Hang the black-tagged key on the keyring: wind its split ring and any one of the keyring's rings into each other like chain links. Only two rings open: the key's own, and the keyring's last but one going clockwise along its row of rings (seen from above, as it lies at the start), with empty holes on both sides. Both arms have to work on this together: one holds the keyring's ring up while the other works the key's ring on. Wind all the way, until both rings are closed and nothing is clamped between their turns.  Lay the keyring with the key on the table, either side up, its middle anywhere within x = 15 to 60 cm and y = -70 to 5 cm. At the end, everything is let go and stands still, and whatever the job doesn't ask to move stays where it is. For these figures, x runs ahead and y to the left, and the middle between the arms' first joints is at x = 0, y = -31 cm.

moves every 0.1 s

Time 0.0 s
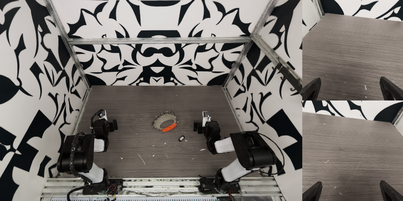C551 R590710378504543590599489501094 L432709378487545588599499515094

R500498501500495498484 L511491497498504504490
R499497502501490496484 L523481494496508508490
R498495503501487496492 L527475493496510510494
R497493504502485495485 L531476492496511512489
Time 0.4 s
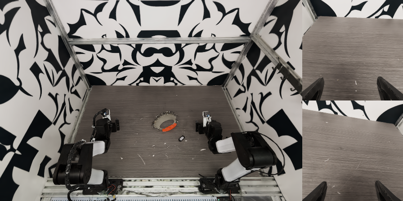C551 R591711378499544590599486507075 L439704376493546589600505506082

R494491504502483495485 L532486490494510514489
R493489505503482495492 L533493489492509514494
R493487507504481494484 L533493489493509515489
R492486507504481494484 L532490490494508515489
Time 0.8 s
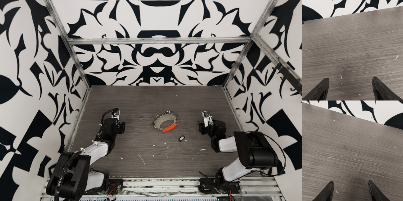C551 R591710378488545589596482522053 L453702372500552586598517490067

R492486506504481494492 L531490490496508515494
R492487505504481494485 L531490490496508515489
R492487504504481494485 L531491490496508515489
R492487504503481495492 L530490492496507514494
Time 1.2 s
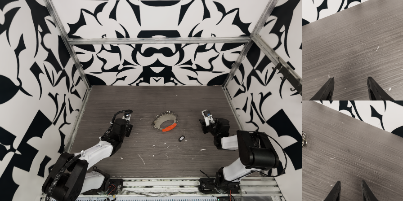C551 R590709380477544587591477536034 L466701368504556582593528476053

R492487504503481495484 L531490492497507514489
R492488504503480495484 L532492491496507515489
R492490502503481495492 L531496491496507515494
R492491501502481495494 L531499491495507515489
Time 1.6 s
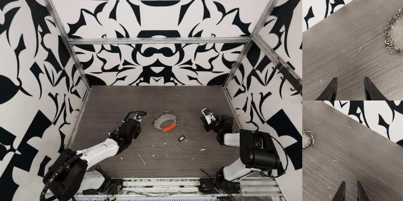C551 R590706382466543583583472549018 L479699364508560580585538463040

R492494500501480495494 L531500491495507516489
R493495500501481495500 L530499491495507515494
R493497499500481495500 L531499491496508515489
R492501498499481495500 L531499490496508515489
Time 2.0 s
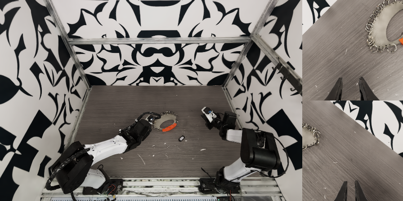C551 R589703384456544578572465560013 L492699361510565575575545451025

R493502497498481496500 L530500491496508515494
R493502497498481496500 L532500491496508516491
R493502497498481496500 L532501491496508516491
R492502496498481497500 L531501491496508516495
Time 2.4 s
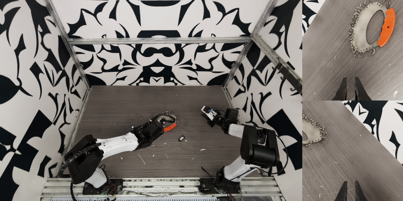C551 R589702386447546571559460570013 L506700358511570571562551440014

R493503495498481497500 L530502490496509516500
R493504494498481497500 L530503490496509517500
R493504494498482498500 L529504490496509516500
R493504492497486500500 L531505490496509517500
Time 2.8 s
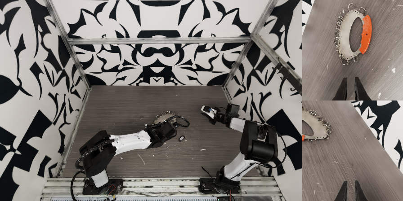C551 R589701388440549563545456578013 L519701354510574566548554431014

R493504490496491502500 L530505490495510517500
R493504490496494503500 L529505490496509517500
R494503492497496503500 L529506490495510517500
R495501494497497503500 L530508489495511518500
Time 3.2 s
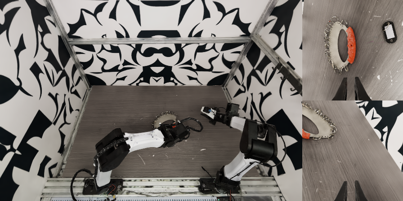C551 R588702387437550560541456580013 L533702352509578562533556424014

R496501494497497504500 L528509489495511517500
R497500496498498503500 L528511488494511518500
R498500497499499502500 L527513488494511518500
L525513489494511517500
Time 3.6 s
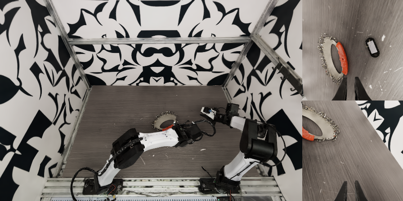C551 R587702385435550558541459582013 L546704350506581558517556419014

L514512489495509514500
L507513492495507513500
L504513495495506512500
L507513497496506511500
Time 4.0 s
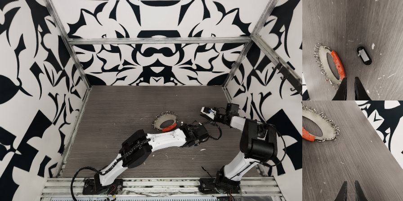C551 R587702385435549557541459582013 L552707349503583555507555417014

L505513496496506511500
L502512496496505510500
L502510495497505509500
L501509495497504508500
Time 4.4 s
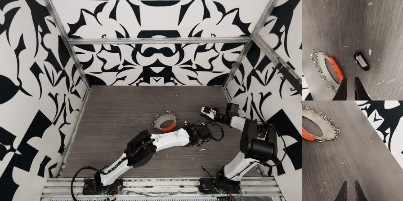C551 R587702385435549557541459582013 L555710350501585553501553415014

L501509495497504508500
L502509496497504508500
L500508496497503507500
L497507495498502506500
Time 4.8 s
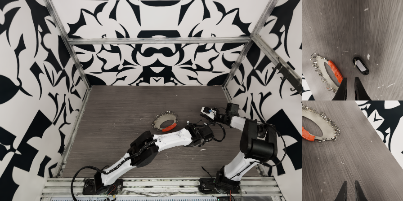C551 R587702385435550557541459582013 L557711350501585552497552415014

L494506495498501506500
L494504495499501505500
L495504495499501505500
L495504495499501504500
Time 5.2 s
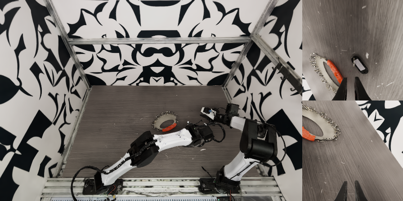C551 R587702385435550557541459582013 L557711349499586551495551414014

L496504496499501504500
L497503498
L498502500
hold
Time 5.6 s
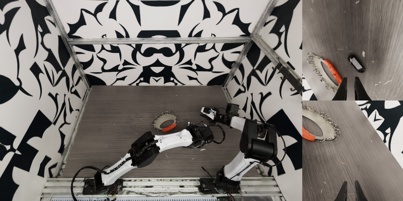C551 R587702385435549557541459582013 L556712348497586550493550414014

hold
L500498501
L500498501
hold
L500499501
L500499501
L500499501
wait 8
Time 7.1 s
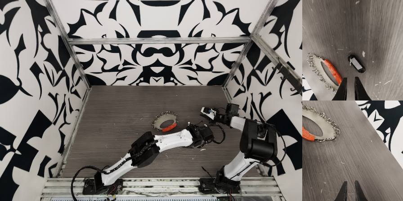C551 R587702385435549557541459582013 L556712348497586550493550414014

hold
hold
hold
hold
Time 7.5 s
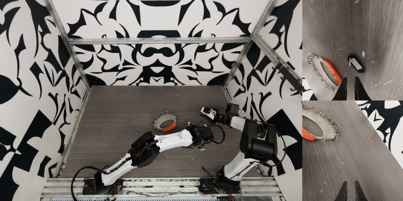C551 R587702385435550558541459582013 L556713348497586550493550414014

L500498501
hold
L502502503
L504507506
L505511509500502499500
L507515510
L505516509
L502520508
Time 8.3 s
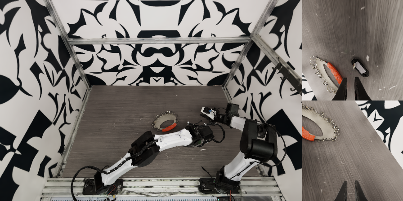C551 R587702385435550558541459581013 L557713350500585552493552415014

L501522506
L500523505
L499522504498500502500
L499522505498500502500
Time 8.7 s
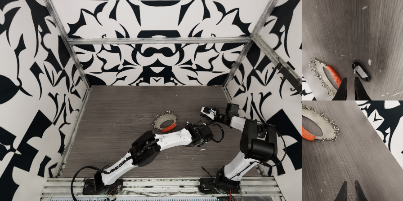C551 R587702385435550558541459581013 L558715352500585552492552415014

L499522505498500502500
L499522504498500502500
L499519503498500502500
L499517501498500502500
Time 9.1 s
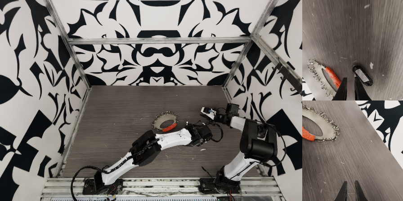C551 R587702385435550558541459581013 L558717353500585552493552415014

L499516500498501502500
L499515500498501502500
L499515500498500502500
L499513500
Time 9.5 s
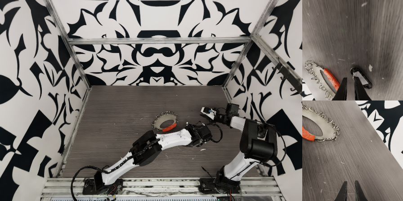C551 R587702385435550558541459581013 L557719353499585552491552415014

L499509500
L501502500
L502497500
L502497499
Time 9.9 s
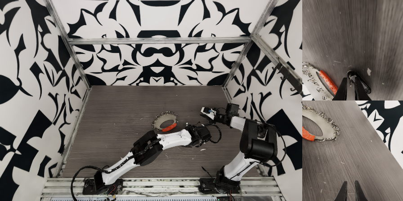C551 R587702385435550558541459582013 L557721353497586551491551414014

L502497499
L502497500
L502497500
L502497500
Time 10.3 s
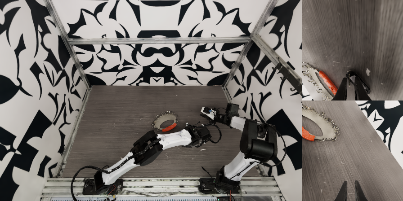C551 R587702385435550558541459581013 L557721353498586551491550414014

L501497500
L501497501
L501497501
L501497500
L501497500
L500498500
L500498500
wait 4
L500498500500500500495
L500499500500500500495
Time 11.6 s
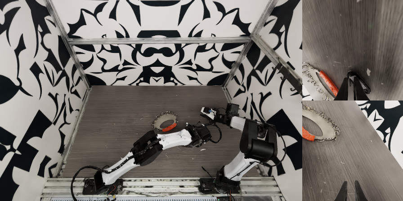C551 R587702385435550558541459581013 L557721353498586551491550414009

L500499500500500500495
L500499500500500500495
hold
hold
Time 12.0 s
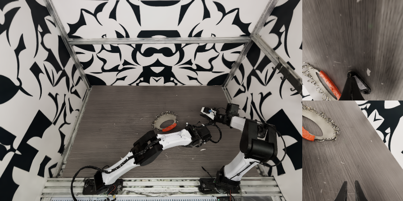C551 R587702385435550558541459581013 L557721353498586551491550414002

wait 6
L501499499500508500500
L503499498500516500500
L504499497500523500500
L506499497499527499500
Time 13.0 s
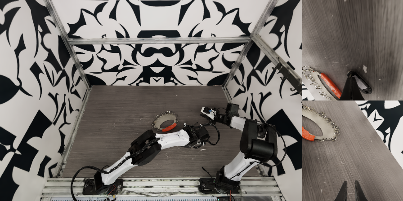C551 R587702385435550558541459581013 L557721352504586550480550416002

L509499498500529499500
L511499497500530498500
L512499496500531498500
L512499494500532498500
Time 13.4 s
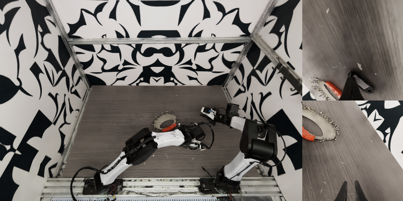C551 R587702385435550558541459581013 L557721351516587546459548423002

L512499494500532498500
L511499493500532498500
L510499494500524498500
L508499495501516498500
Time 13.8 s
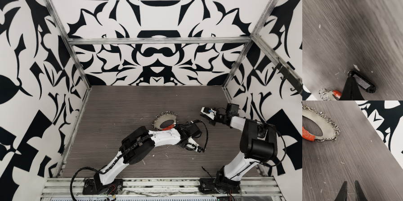C551 R587702385435550558541459581013 L559721351527588540442548434002

L506499495501510498500
L504499496500507498500
L503499496500505498500
L502499496500504498500
